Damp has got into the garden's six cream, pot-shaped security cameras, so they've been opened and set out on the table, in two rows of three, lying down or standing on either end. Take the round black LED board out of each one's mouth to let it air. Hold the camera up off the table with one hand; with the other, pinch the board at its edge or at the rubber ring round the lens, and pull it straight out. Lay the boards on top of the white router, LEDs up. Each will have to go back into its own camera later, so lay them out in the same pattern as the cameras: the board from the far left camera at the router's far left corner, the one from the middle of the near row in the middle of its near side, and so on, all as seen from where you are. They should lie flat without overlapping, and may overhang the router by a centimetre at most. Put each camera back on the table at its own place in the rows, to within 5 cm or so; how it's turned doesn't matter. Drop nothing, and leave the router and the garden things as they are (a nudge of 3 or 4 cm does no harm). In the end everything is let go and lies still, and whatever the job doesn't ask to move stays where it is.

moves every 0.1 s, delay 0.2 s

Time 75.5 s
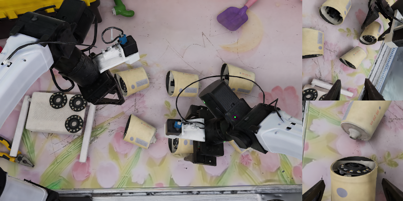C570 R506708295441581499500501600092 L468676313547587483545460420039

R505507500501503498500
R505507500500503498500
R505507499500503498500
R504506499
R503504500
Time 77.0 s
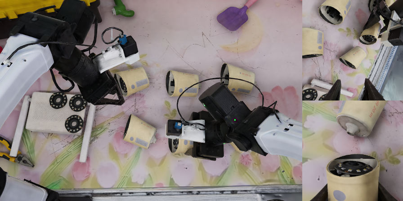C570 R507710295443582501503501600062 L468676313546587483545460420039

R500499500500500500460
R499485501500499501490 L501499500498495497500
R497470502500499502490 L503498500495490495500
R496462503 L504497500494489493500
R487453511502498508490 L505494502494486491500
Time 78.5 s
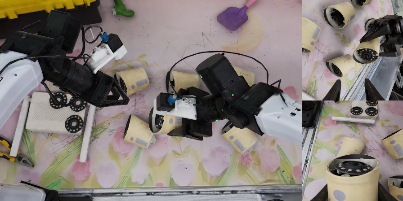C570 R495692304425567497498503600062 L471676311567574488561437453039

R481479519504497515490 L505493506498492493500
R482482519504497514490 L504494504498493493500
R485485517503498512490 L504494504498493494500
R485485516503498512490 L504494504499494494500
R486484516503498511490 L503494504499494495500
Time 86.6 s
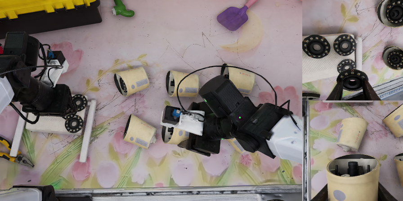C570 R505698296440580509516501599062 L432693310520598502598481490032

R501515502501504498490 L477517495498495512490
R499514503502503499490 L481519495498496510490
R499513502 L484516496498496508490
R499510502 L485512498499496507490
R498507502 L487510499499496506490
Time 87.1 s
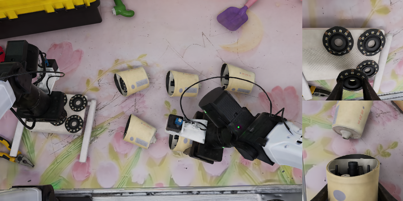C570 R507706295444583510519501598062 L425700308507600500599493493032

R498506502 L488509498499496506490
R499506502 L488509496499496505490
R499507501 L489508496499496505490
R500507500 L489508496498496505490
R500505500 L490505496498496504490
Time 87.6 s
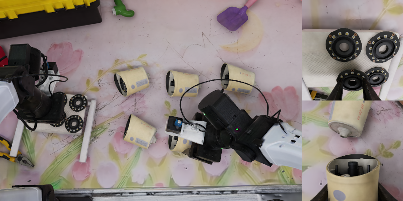C570 R507708295444582511520500598062 L424704309504600501600496494032

R500503500 L491503496498496504490
L492500495498497503490
L493500494498497503490
L493500494498497503490
R501501499 L493500494498497503490
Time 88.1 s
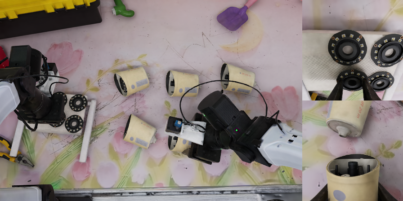C570 R507709296444582512520500598062 L423705309503600501600497495032

L494500494498497502490
L496499495
L498499496
L500499497
L501499498
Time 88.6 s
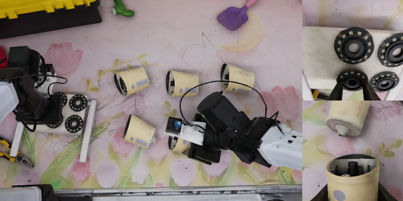C570 R507709296444582512521500598062 L421705308501600500600499497032

hold
hold
hold
hold
R501500500499500500532 L501499501501501500514
R500500500499500500532 L501499501501501500508
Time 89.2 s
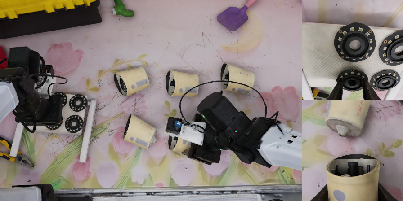C570 R507709296444582512521500598062 L421705308501600499600499498032

R500500499499499500527 L500500500500501500506
L500500500
hold
hold
hold
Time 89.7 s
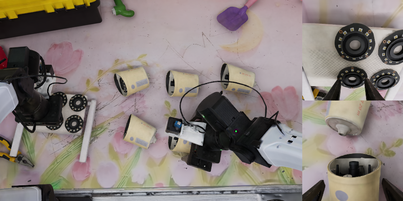C570 R507710295445583512521500598093 L421705308500600499600500498040

R504484500 L504477501499498498500
R509468499 L509454502498496497500
R502455500501502500500 L521445507497490492500
R494447503501505499500 L533449508496484488500
R480466504499509495500 L540464501491480485500
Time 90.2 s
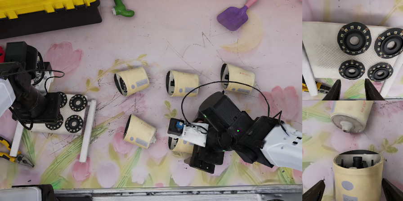C570 R509704294445583510520501598093 L422695310502600500600498500040

R472486502496513490500 L542472498487478483500
R479500501496512490500 L532481498489482486500
R479505505496515489500 L531481500490482487500
R480502509498516491500 L530481501491483488500
R474499510500515493500 L531480504492484488500
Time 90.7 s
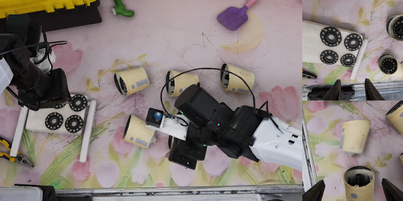C570 R498696295451587512528503596093 L435683312518598495596484520039

R483498508501511495500 L523486504494487490500
R488499508501510495500 L519488502494489492500
R489498507501509495500 L518489502494490492500
R486498507501509496500 L518488504495491493500
R488498505501508496500 L516489505496492493500
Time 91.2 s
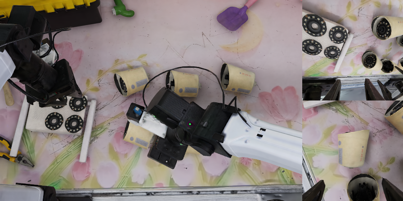C570 R490696296459590515538502592093 L442678313528596492590476535039

R491498505501507497500 L514491504496493494500
R492498505501506497500 L513492504497494495500
R491498505501506497500 L513493504497495495500
R491499505502505497500 L513492504497495495500
R492498505502505498500 L512493504497495495500
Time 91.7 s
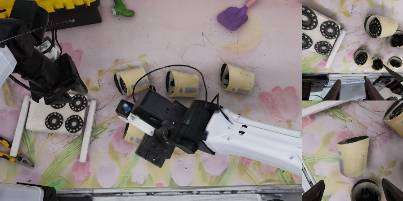C570 R485696297463591515544503590093 L446675314534594492586472542039

R496498504502504498500 L509495504498496496500
R498498504502503499500 L507496503498498497500
R498498504503502499500 L505497503499498498500
R498498504503502499500 L505497503
R498498504503502499500 L505498504
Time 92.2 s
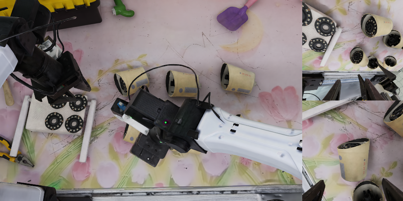C570 R484696297464592516546502589093 L448674314536593492584471546039

R498498503 L505498504
R498498503 L504498503
L503499502
hold
hold
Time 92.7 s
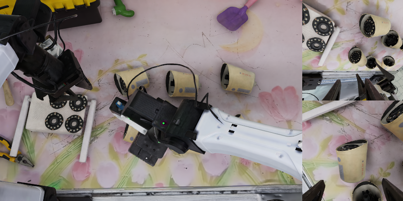C570 R483695298465592519547500588093 L449673315537592492583470547039

hold
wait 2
R494511501500498501500
R490520502500498502500
R487525503501497503500
R490519502501497503500
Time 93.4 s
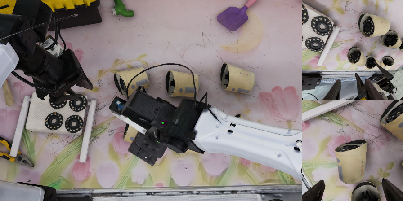C570 R483698298466592519547499588093 L449673315538592492583470547039

R492516501501497503500
R493515501501497502500
R494517500
R496518499
R497516499
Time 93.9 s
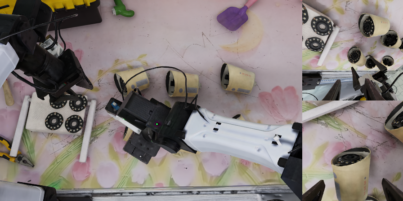C570 R479703300464591520547499588093 L449673315538592492583470547039

R497514499
R498513499
R498513499
R499511498
R500508498
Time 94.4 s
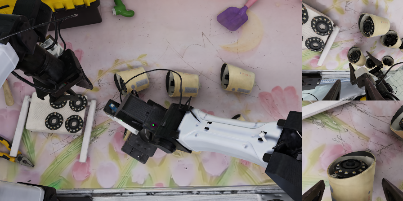C570 R477707301464591520547499588093 L449673315538592492583470547039

R501506498
R501506497
R502506497
R502506497
R502506497
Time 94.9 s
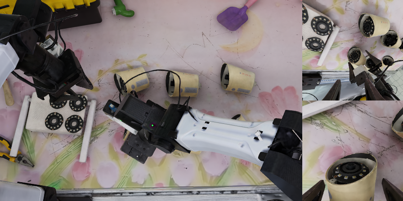C570 R477708301463591520547499588093 L449673315538592492583470547039

R502504497
R501502498
hold
hold
hold
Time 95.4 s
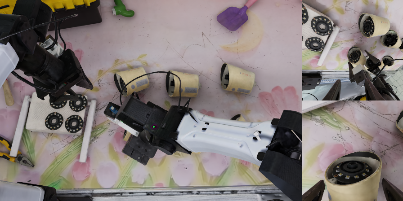C570 R477710300463591519545499589093 L449673315538592492583470547039

hold
R500500500500501500460
R500500500500501500460
R500500500500501500460
R500499500500501501460
R500499501500501501460
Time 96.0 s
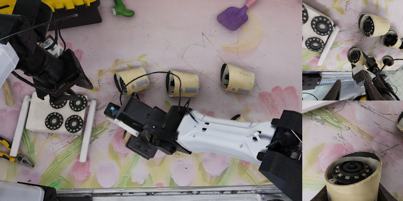C570 R477710300463591519545499589063 L449673315538592492583470547039

R500499500500500500460
R500485501501500501490 L501500500498497498500
R499470503502499503490 L503499499496494496500
R499460504503499504490 L505499499496492494500
R494455510508497509490 L507498498494490492500
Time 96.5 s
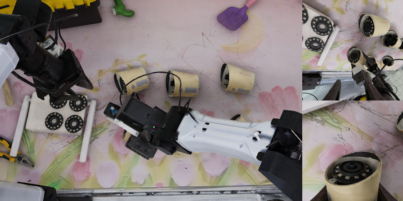C570 R477709300463591519545499589063 L450674315538592491583470548039

R487454517513495515490 L508498497493487490500
R484460522517493519490 L508499496492485490500
R485468523519492520490 L509501495491484489500
R484470525520492521490 L509500494491484489500
R481465528521492523490 L509498494491484488500
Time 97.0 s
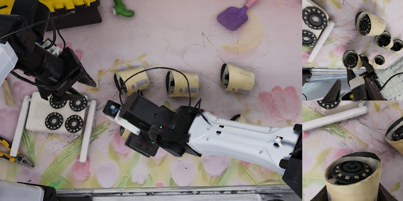C570 R476702301453585525540495592063 L452673315547588491573467560039

R479460529521492524490 L509496494492484489500
R478457527520492524490 L508495494494486489500
R479458524518493522490 L507495495495488491500
R483461518514495517490 L505495496496491493500
R485463516513496516490 L504496496496492494500
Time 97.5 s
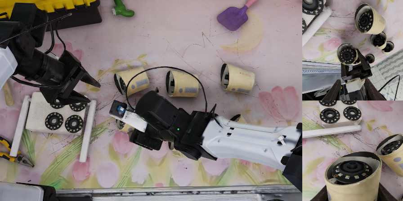C570 R473700308437570533533487593063 L455673314557581492558466574039

R487466515512496515490 L504497495496492494500
R489469516512496515490 L504498494496491493500
R490469517513496515490 L504497494496491493500
R490471516512497513490 L503496495497492494500
R492474513509498510490 L502496496498495495500
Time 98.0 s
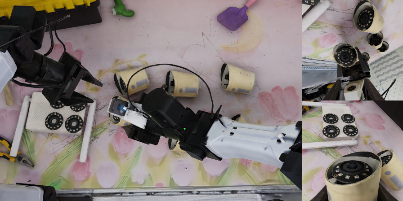C570 R470696310427559535530482593063 L457673314562578494550466580039

R493478510507499508490 L501497496499496496500
R495482509505499506490 L500498495499497497500
R496484509505500506490 L500498495499498497500
R497485508504500505490 L500498496
R497486508504500505490 L501498498
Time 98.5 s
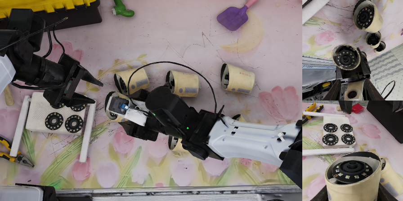C570 R469693312424554536530479593063 L457673314564576496546466582039

R498488507503500504490 L500500498
R498490505502500503490
R498493502
R498494501
R499495501
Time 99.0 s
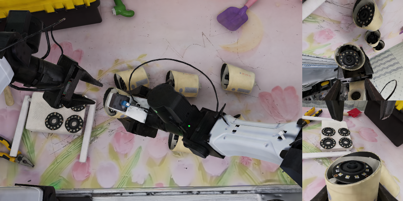C570 R469691313422550538531477593063 L457672314566575496545465582039

R499495501
R499496501
R499496501
R499496501
R499496501
R499496501
R499496501
R499496501
R500497500
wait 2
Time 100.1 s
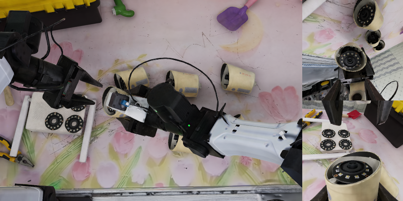C570 R468689314422549538531477592062 L457672313566575495545466583039

R500502500
R500502500
R501502500
R501503500 L505508499499500499500
R500502500 L510514498498501498500
R500502500 L513517498498501497500
L513513501499501496500
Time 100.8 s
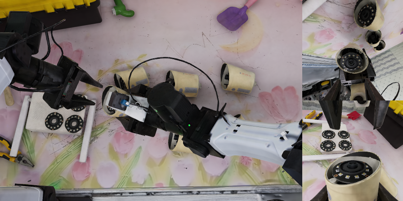C570 R468689314421549538531477592062 L457674312566575494545467583039

L513510504500500497500
L512509505
L512509504
L511509504
L511508504
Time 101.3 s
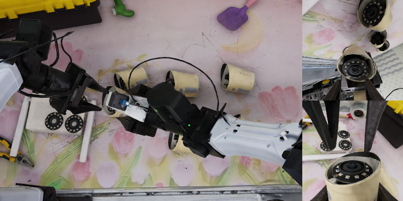C570 R468689314422549538531477592062 L460678311567574493546466582039

L511507504
L509506504
L508505504
L506504503
L506503503
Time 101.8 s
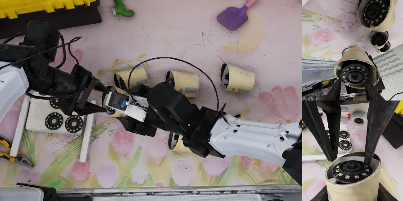C570 R468689314422549538531477592062 L462680312567574493545466582039

L505503502
L505503502
L505503502
L504502501
L502502501
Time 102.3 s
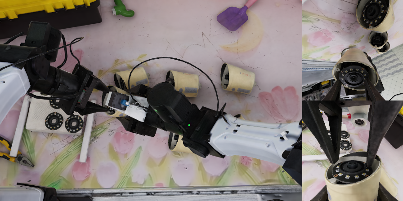C570 R468689314422549538531477592062 L463681312567574494545466582039

L501502501
hold
hold
hold
hold
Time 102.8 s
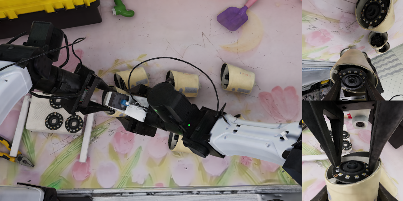C570 R468689314422549538531477592062 L464681312568573493545466583039

L502501499
L503503498
L503503499
hold
hold
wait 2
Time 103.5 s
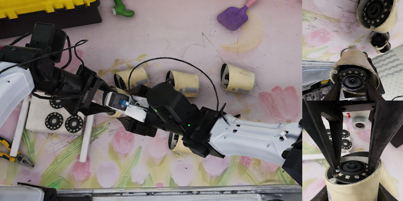C570 R468690314422550538531477592062 L465682312568573493545466583039

L500499500501500500461
L500499500501500500461
L500499499501500500469
L500499500501500500469
L500499500501500500469
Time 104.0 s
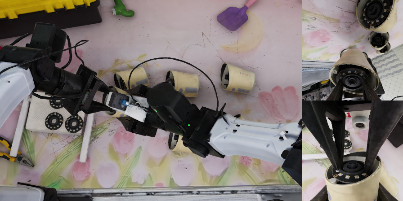C570 R468690314422550538531477592062 L465682312568573493545466583032

R500499499 L496494500
R501500499 L492491500
R503502499 L487485500
R505504499 L483479500
R509509499 L478475501
R513516498499501497490 L474474501
R518525493494503491490 L462484500501500508490
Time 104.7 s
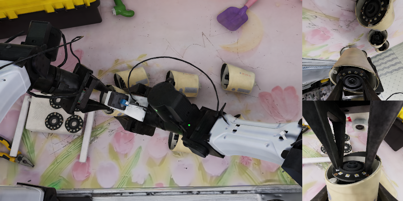C570 R466686314419544538530477592062 L463678312570571493544465583032

R520531489489505485490 L453495499501499514490
R517525487488505485490 L455503494499501516490
R516520487487506484490 L455511492499501519490
R512513484486506485490 L454516493500502521490
R510509483487506486490 L457517495500501520490
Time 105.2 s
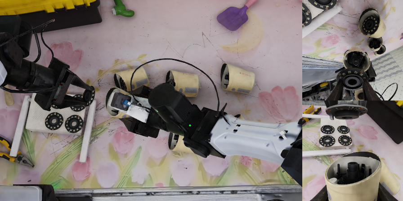C570 R471693313426556537532480593062 L449676313561579496545470584032

R512509482487506486490 L456520494500501521490
R515511481486507485490 L454523493500500522490
R516510482487507485490 L457521493500500520490
R516511482487507485490 L455520496502500521490
R517513481486507484490 L453520498503501522490
